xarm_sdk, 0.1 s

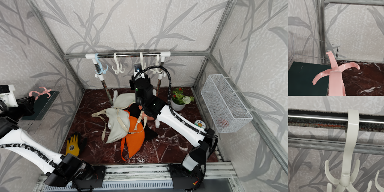R 391 -31 489, 100 6 4, 6 -100 7, 34. L 245 485 469, 96 9 -26, 10 -99 2, 9. Camera -116 -52 897, 65 0 -76, -2 -100 -1
right.set_servo_cartesian([391.1, -31.0, 488.6, 58.0, -85.5, 125.3])
right.set_gripper_position(311)
left.set_servo_cartesian([244.7, 485.3, 469.1, 174.8, -74.8, 10.7])
left.set_gripper_position(81)

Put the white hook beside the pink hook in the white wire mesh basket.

right.set_servo_cartesian([388.7, -39.1, 504.7, 10.7, -84.9, 169.5])
right.set_gripper_position(307)
left.set_servo_cartesian([239.9, 511.1, 472.9, 176.7, -75.6, 13.9])
left.set_gripper_position(0)
